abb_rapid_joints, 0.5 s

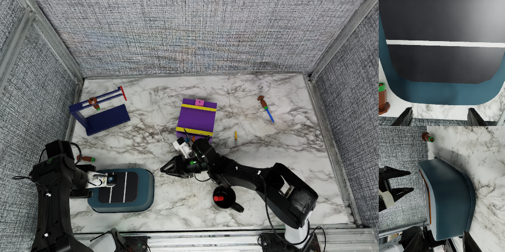R joints 47 117 60 29 -44 70, 254 133 84, -8 93 -35, 2 -35 -94, 40. L joints 25 78 59 -69 0 114, 202 399 107, 2 2 -100, -100 -2 -2, 57. Camera 32 49 914, 44 -1 -90, -2 -100 0
T_ROB_R: MoveAbsJ [46.7,116.8,60.1,28.6,-44.1,70.4], vmax, fine, tool0;
T_ROB_R: g_MoveTo 40.1;
T_ROB_L: MoveAbsJ [24.9,77.7,58.9,-68.9,0.2,113.7], vmax, fine, tool0;
T_ROB_L: g_MoveTo 57.2;

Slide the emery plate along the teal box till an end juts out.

T_ROB_R: MoveAbsJ [46.7,116.8,60.1,28.6,-44.2,70.2], vmax, fine, tool0;
T_ROB_R: g_MoveTo 39.7;
T_ROB_L: MoveAbsJ [25.2,77.7,58.8,-70.1,0.5,114.4], vmax, fine, tool0;
T_ROB_L: g_MoveTo 56.9;
